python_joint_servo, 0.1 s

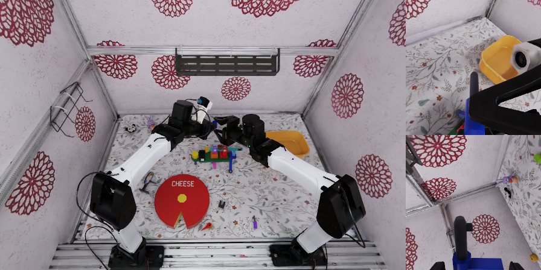R joints 31 94 73 4 -13 101, 420 -3 283, 69 67 -28, -36 -2 -93, 50. L joints -27 99 89 -21 24 -5, 417 16 281, 52 -72 -47, -68 -67 28, 9. Camera -129 61 885, 64 -1 -77, -1 -100 0
right.servo_j([0.533, 1.641, 1.277, 0.073, -0.221, 1.763])
right.gripper.move(0.050)
left.servo_j([-0.471, 1.720, 1.547, -0.375, 0.414, -0.094])
left.gripper.move(0.009)

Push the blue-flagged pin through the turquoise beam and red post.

right.servo_j([0.521, 1.581, 1.233, 0.056, -0.233, 1.759])
right.gripper.move(0.051)
left.servo_j([-0.469, 1.719, 1.545, -0.372, 0.421, -0.089])
left.gripper.move(0.000)
